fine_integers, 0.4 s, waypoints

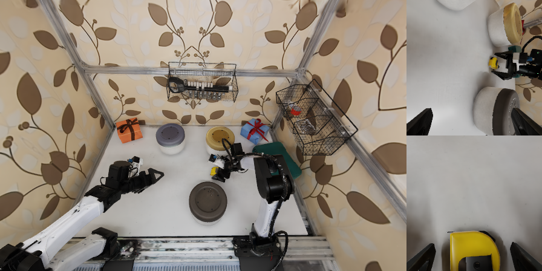R 362 -153 25, 22 62 -76, 95 -32 2, 89. L 254 143 148, 50 -63 -59, 1 -68 73, 93. Camera -117 -52 863, 66 -3 -75, -3 -100 2
36164,-15350,2473,-21229,-15406,-8079,8935,25369,14311,14797,22530,2760,6061,9340

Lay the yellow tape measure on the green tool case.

35975,-15575,1726,-21546,-15359,-8081,8892,25370,14310,14799,22529,2759,6062,9340
